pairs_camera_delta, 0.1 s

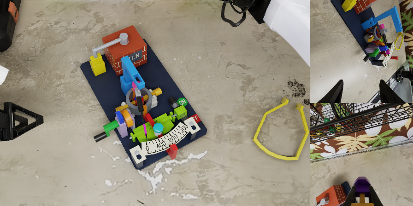R 120 -263 652, -12 -42 90, 96 18 22, 21. L -245 36 601, 65 -1 76, 75 -13 -64, 56. Camera 709, 2 -46 -89

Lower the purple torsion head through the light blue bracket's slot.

R: position x=-27 y=-7 z=-49 rotation rx=+7.2 ry=-5.0 rz=+2.3 grip=-21 | L: position x=+7 y=-4 z=-6 rotation rx=-5.1 ry=+4.4 rz=-4.6 grip=+1
